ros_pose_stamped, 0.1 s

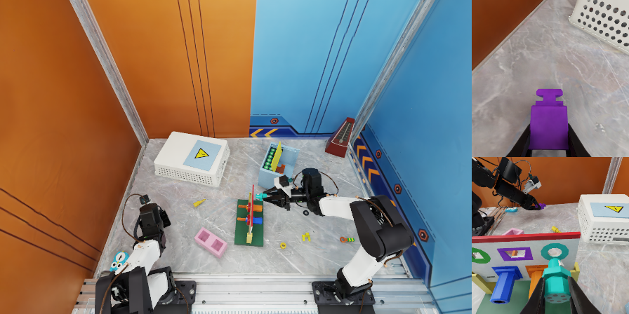R 307 -56 141, 8 97 -21, 100 -8 -2, 26. L 267 400 55, 69 35 -63, 46 -89 1, 34. Camera -127 61 900, 64 0 -77, 0 -100 0
right_pose: {position: {x: 0.3071, y: -0.0556, z: 0.1411}, orientation: {x: -0.576, y: -0.524, z: -0.458, w: 0.429}}
right_gripper: {position: 0.0261}
left_pose: {position: {x: 0.2669, y: 0.3997, z: 0.0550}, orientation: {x: -0.877, y: -0.217, z: -0.419, w: 0.096}}
left_gripper: {position: 0.0337}

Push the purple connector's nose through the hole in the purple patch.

right_pose: {position: {x: 0.3072, y: -0.0556, z: 0.1412}, orientation: {x: -0.576, y: -0.524, z: -0.458, w: 0.429}}
right_gripper: {position: 0.0000}
left_pose: {position: {x: 0.2572, y: 0.3770, z: 0.0705}, orientation: {x: -0.902, y: -0.155, z: -0.395, w: 0.075}}
left_gripper: {position: 0.0000}
